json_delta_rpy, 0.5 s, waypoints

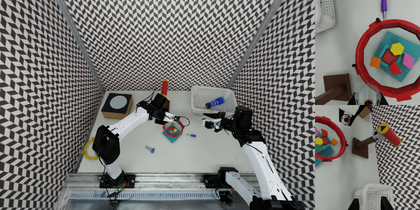R 277 -199 269, 63 65 -43, 62 -8 78, 27. L 325 4 172, 24 -51 -82, -86 27 -42, 23. Camera -118 68 881, 62 0 -79, 0 -100 0

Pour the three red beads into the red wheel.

{"right": {"position": {"x": 1.0, "y": -0.4, "z": 2.6}, "rotation": {"roll": 0.2, "pitch": -0.5, "yaw": 0.0}}, "left": {"position": {"x": 5.9, "y": -13.5, "z": -31.4}, "rotation": {"roll": 21.1, "pitch": -10.4, "yaw": -9.5}, "grip": 0.00}}
